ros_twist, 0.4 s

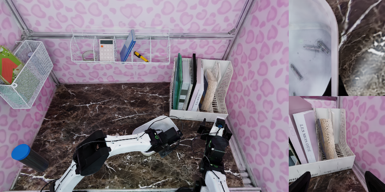R 285 -400 178, 92 -37 -11, -36 -93 3, 92. L 236 -164 36, 34 -26 -91, -85 -50 -17, 4. Camera -119 -63 885, 64 0 -77, -1 -100 -1

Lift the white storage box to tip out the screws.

right_twist: {linear: {x: 0.000, y: 0.000, z: 0.000}, angular: {x: 0.00, y: 0.00, z: 0.00}}
right_gripper: {position: 0.092}
left_twist: {linear: {x: 0.001, y: 0.003, z: 0.081}, angular: {x: 0.02, y: 0.00, z: 0.00}}
left_gripper: {position: 0.000}
